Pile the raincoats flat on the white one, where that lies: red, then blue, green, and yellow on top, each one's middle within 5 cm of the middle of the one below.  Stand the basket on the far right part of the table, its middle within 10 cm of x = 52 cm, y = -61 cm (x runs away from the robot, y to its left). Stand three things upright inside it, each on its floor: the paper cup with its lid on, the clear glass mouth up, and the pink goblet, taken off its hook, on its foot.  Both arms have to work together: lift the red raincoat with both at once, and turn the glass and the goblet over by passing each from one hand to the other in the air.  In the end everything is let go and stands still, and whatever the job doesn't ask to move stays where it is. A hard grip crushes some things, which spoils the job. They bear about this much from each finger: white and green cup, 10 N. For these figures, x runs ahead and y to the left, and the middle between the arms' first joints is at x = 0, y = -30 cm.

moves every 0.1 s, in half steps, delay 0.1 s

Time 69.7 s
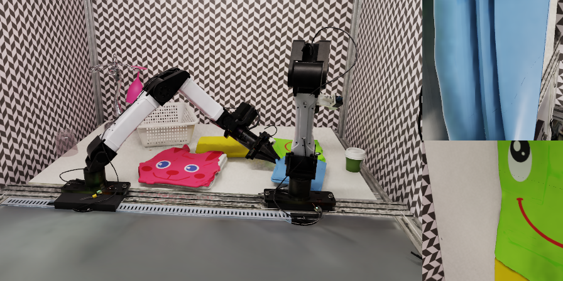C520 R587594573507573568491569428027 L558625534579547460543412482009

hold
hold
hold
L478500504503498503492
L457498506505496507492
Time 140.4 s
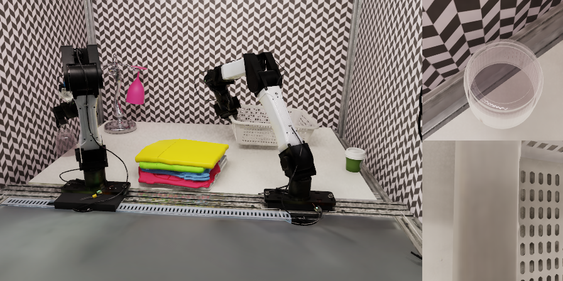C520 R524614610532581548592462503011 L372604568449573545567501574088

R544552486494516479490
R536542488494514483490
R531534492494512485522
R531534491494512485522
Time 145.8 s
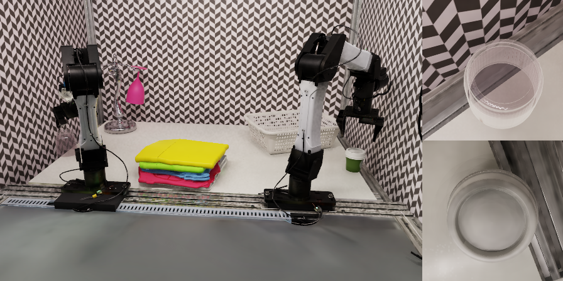C520 R623606535508599514588499453090 L372604568449573545567501574088

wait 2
R508524516
R518548532
R523566538
R524574540
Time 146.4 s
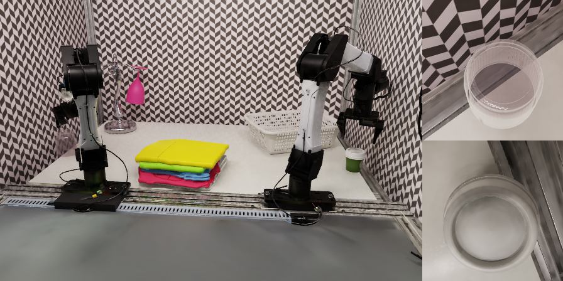C520 R625611538506599512589500454090 L372604568449573545567501574088

R517570528502504495500
R511568517502504495500
R508566510502504495500
R507562508502504495500
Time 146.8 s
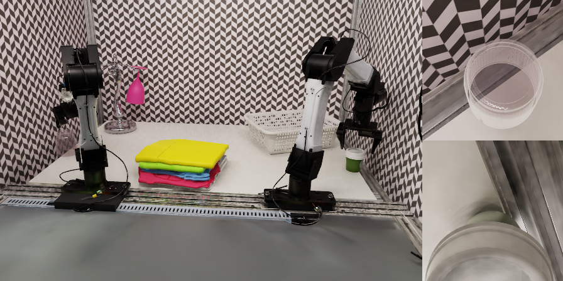C520 R626621540506599513589500454090 L372604568449573545567501574088

R507548506
R504530505
R504516505
R501512502501504497495
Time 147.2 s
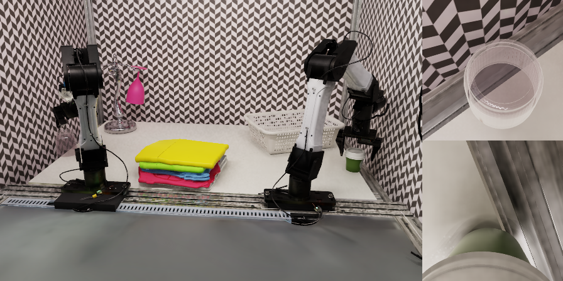C520 R627625541508599514589500454090 L372604568449573545567501574088

R498512501500504500495
R497512499498504501495
R495512498498504501495
R495512498498502501495
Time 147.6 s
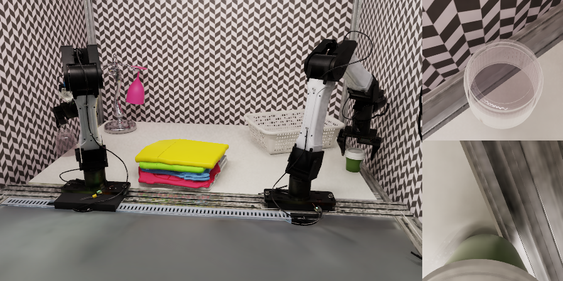C520 R627625541508599514588499453083 L372604568449573545567501574088

R497510497498502501495
R501504497
hold
hold
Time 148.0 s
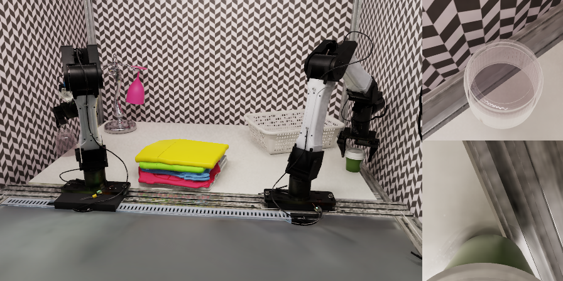C520 R626627541508599514588500452078 L372604568449573545567501574088

hold
hold
R499500498500500500495
R500500500500500500495
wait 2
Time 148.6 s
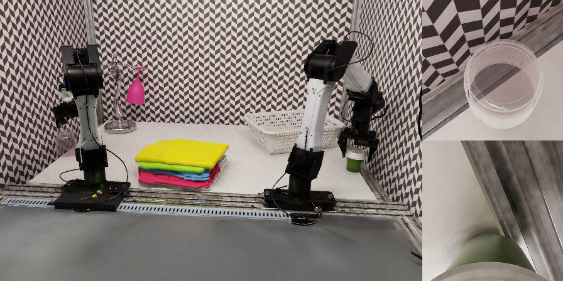C520 R626627541508599514588499452074 L372604568449573545567501574088

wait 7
R500500500500500500495
R500500500500500500495
hold
hold
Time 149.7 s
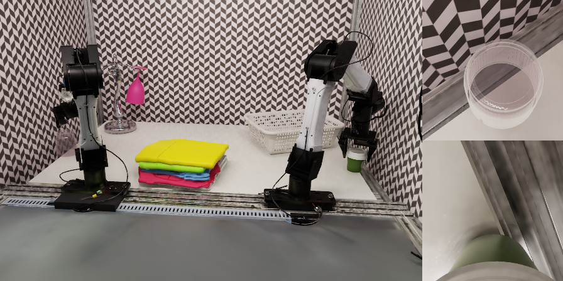C520 R626627541508599514588499452069 L372604568449573545567501574088

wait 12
R500500500500500500495
R500500500500500500495
R500500500500500500495
R500500500500500500495
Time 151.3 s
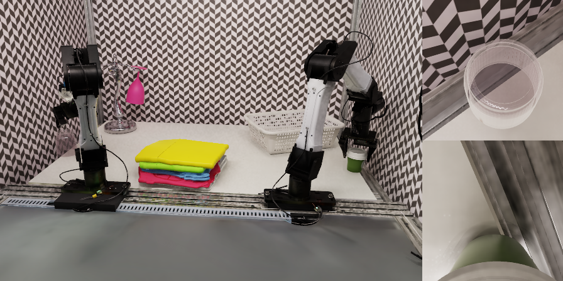C520 R626627541508599514588499452067 L372604568449573545567501574088

R500500500500500500495
R500484500500500500509
R500470500
R500456500
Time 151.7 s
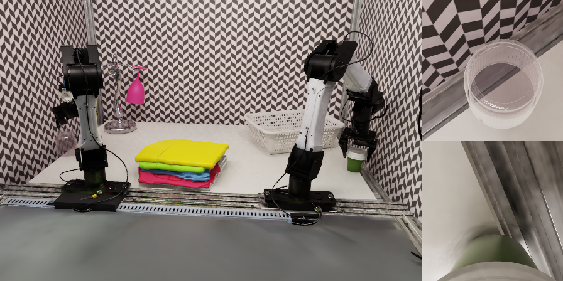C520 R626626541508599513588500452068 L372604568449573545567501574088

R501442502
R500450500
R497462499
R497472497
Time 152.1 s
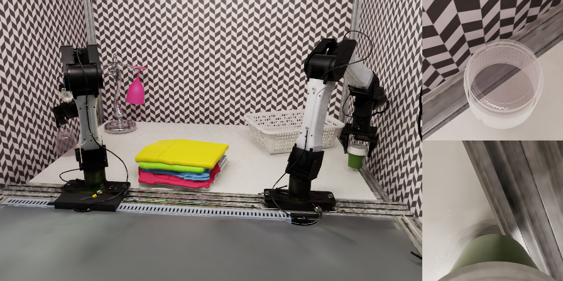C520 R627623541507599513588500452068 L372604568449573545567501574088

R499474498
R503472501
R503472501
R503474503504500494500
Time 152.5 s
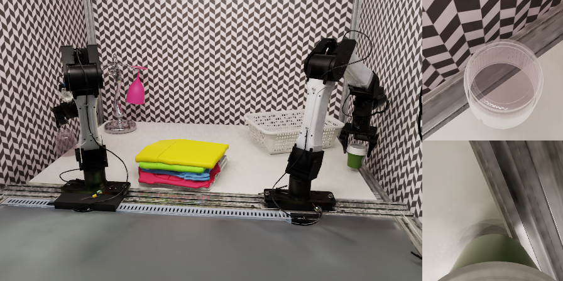C520 R626621541507599512588500452068 L372604568449573545567501574088

R503484501
R501494502
hold
hold
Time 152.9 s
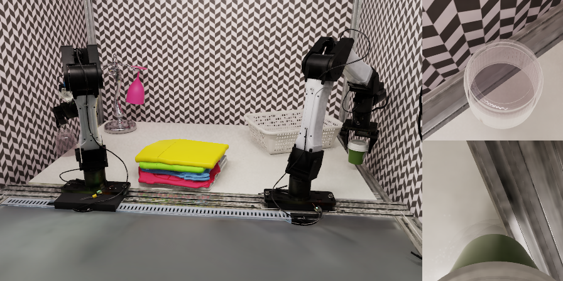C520 R626619541509599514588499452068 L372604568449573545567501574088

hold
R497458514
R492414529
R487384544500498500500
R476384543497496503500
R461424543493492509500
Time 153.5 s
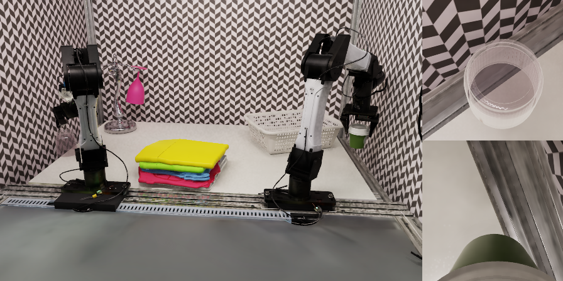C520 R628600550514597519589496454068 L372604568449573545567501574088

R456464547490490512500
R460500541489490515500
R463518550490486512500
R470520561495484508500
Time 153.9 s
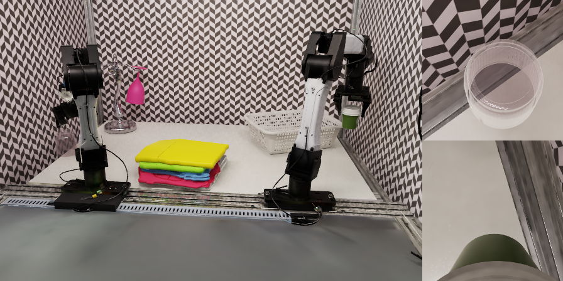C520 R622592559511598519592498461068 L372604568449573545567501574088

R470518578498480505500
R478520560500486504500
R478520562500484504500
R478520566500484506500
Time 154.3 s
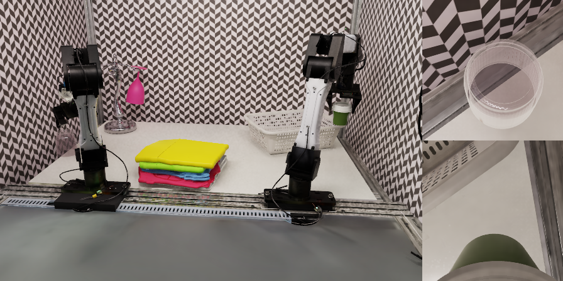C520 R618592569509598520595498470068 L372604568449573545567501574088

R477518586503480503500
R476522567502482506500
R473524564500480506500
R476522567500478504500
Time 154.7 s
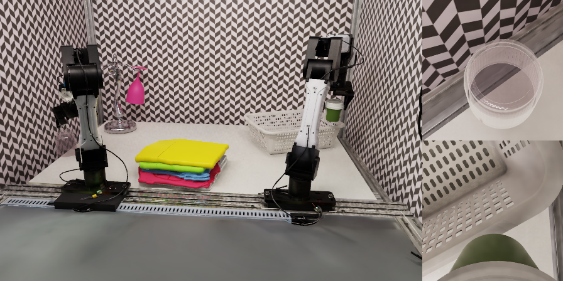C520 R614592581507597523598498478068 L372604568449573545567501574088

R474520585501474504500
R473526564500478504500
R470540561496478506500
R471548560495478504500
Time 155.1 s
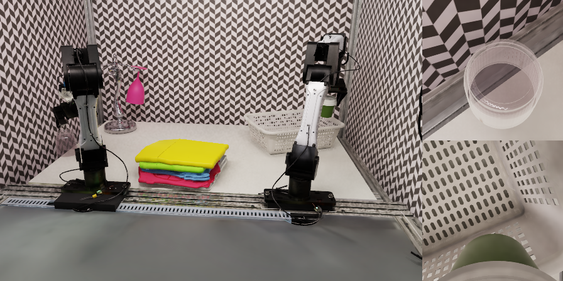C520 R611592592506596527599498487068 L372604568449573545567501574088

R478546562497478503500
R477570552491478505500
R480588542489482506500
R485582529489486504500
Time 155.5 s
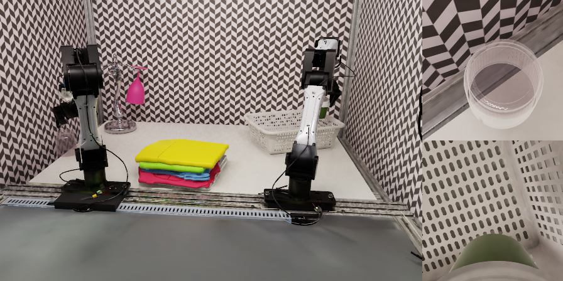C520 R608598601504596526600498496068 L372604568449573545567501574088

R490592523489488504500
R494600524490490502500
R497604520490490502500
R498614518488492502500
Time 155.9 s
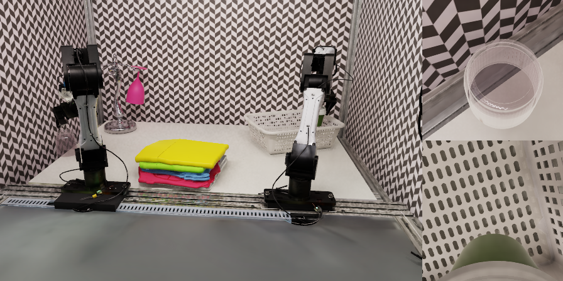C520 R607607603501598522600499499068 L372604568449573545567501574088

R500614517490492502500
R501596515492494501500
R502580510496494500500
R501568508497494499500
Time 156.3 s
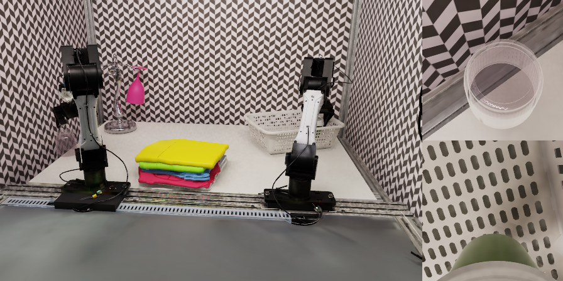C520 R606617604500598518600500500068 L372604568449573545567501574088

R500564506497494499500
R500548506
R501536508
R500532504498494501519
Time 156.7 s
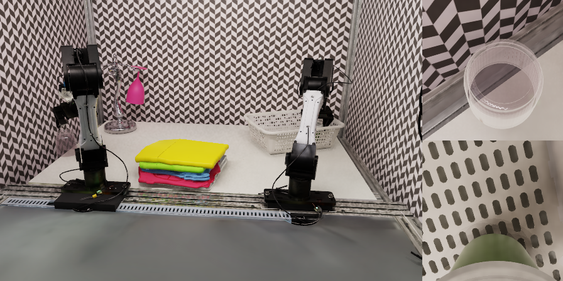C520 R607622604501598518600499500068 L372604568449573545567501574088

R499530503498496501519
R498530501496496501511
R498530501
R497530499496496501500
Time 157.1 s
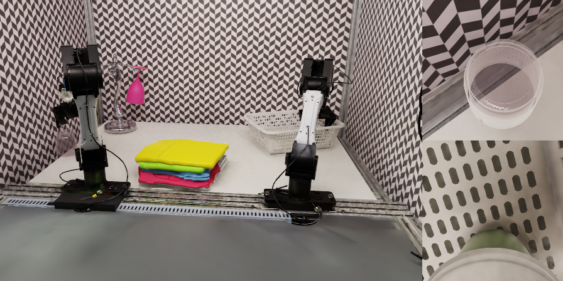C520 R607623605501598519600499501086 L372604568449573545567501574088

R497528497
R497490497
R497448499
R495414498503500501500
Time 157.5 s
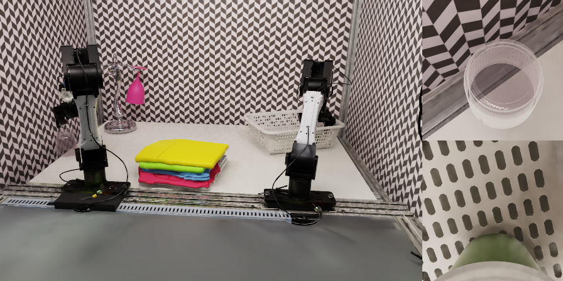C520 R607625605500599517600499502086 L372604568449573545567501574088

R489394489504500500500
R480398471507500502500
R473392463510500503500
R471374462516500503500
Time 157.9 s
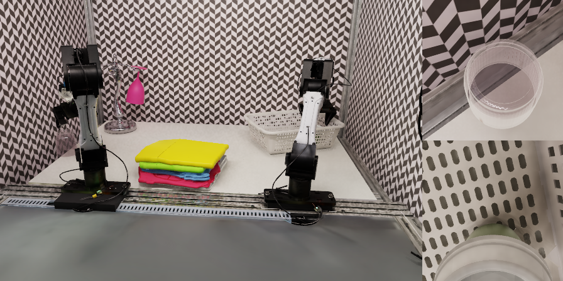C520 R606615604500598518600499503086 L372604568449573545567501574088

R470356471524500502500
R476386477520500503500
R481426484514500503500
R487462488506502504500
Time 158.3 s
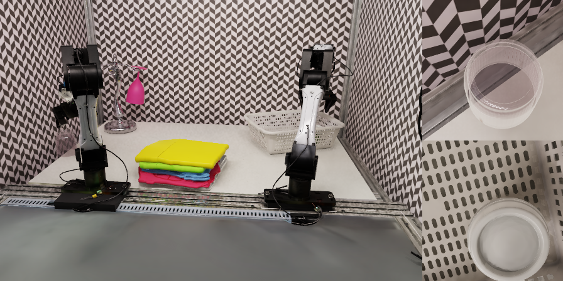C520 R603600602501596528600498503086 L372604568449573545567501574088

R489478489
R492474490
R493472492
R493474492
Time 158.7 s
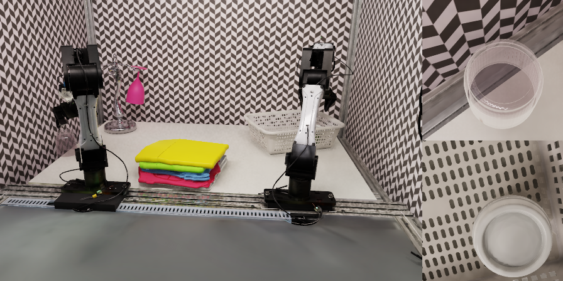C520 R603600601500596527600499503086 L372604568449573545567501574088

R495474493
R499476496
R499484498
hold
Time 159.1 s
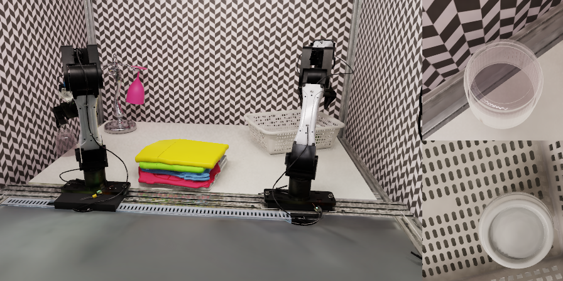C520 R602596600500596529600499503086 L372604568449573545567501574088

R501504502
R503504501
R501504502
R501504502
R501504502
R503504501
R503504501
R501504502
R501504502
R503504501 L491524516503500501500
R501504502 L482546532506500504500
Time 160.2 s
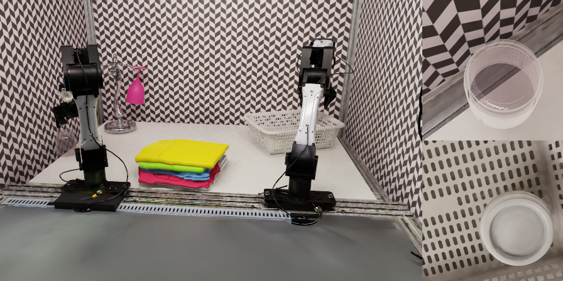C520 R602596600500596529600500502086 L372604569449573546567501574088

R501504502 L474562544507500506500
R501504502 L471560547507502508500
L463538548512502508500
L459524545514502508500
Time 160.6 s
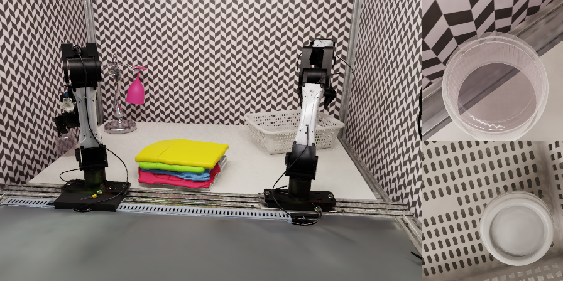C520 R602596600500596529600500502086 L369616574449573545567502574088

L462522542511502507500
L466526541508502503500
L469530537505504502500
L469524537505504502500
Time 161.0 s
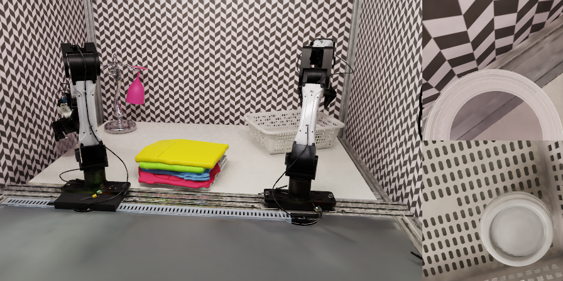C520 R602596600500596529600500502086 L364621578447572545567502575088

L474506533508504503500
L482492530510504505500
L488484524510504505500
L490486519508502503495
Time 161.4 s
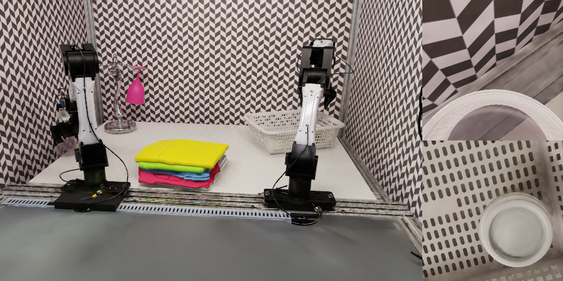C520 R602596601500596529600500502086 L361624581447571546567501574088

L492490514505502502495
L493494511503502501490
L493494511503502501490
L495494510503502501490
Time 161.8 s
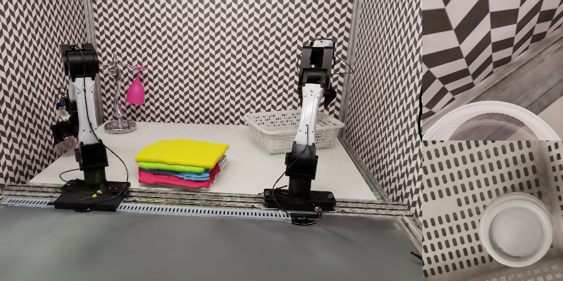C520 R602596601500596529600500502086 L361624581447570547567501574077

L497496508503502501490
L500498504503502501490
L499498503502500499490
L501498502502500499495
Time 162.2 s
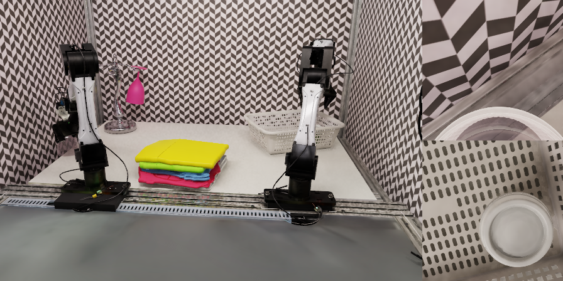C520 R602596601500596529600500502086 L360623582447570548568500573071

L500498500500500500495
L504486499500498500495
L506472498500500500505
L509460495
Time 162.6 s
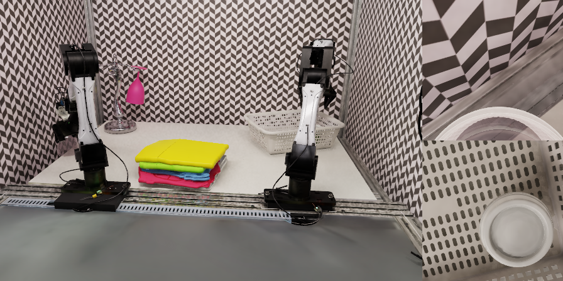C520 R602596601500596529600500502086 L360623582448571548568501573071

L512448493
L509454495
L507468495
L507484495
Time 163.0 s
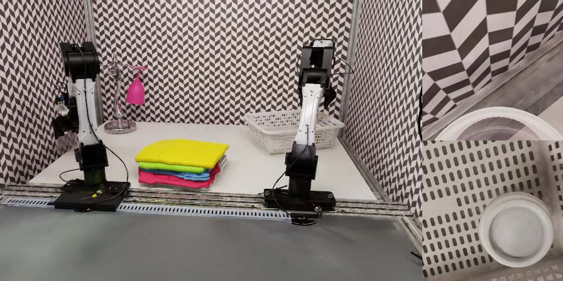C520 R602597601500596529600500502086 L361618582448570548568500573071

L507488495
L504486499
L504484500
L503484503
